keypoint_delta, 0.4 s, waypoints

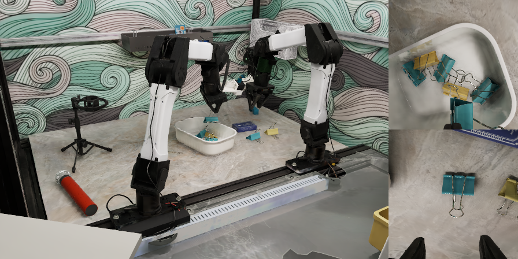R 245 461 1316, -14 99 3, 81 10 58, 40. L 79 437 1200, 15 93 35, 32 29 -90, 1. Camera 603, 0 39 92, 100 0 0

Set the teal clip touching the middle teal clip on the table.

R366496471509470403472504438 L411490324529484522536484514
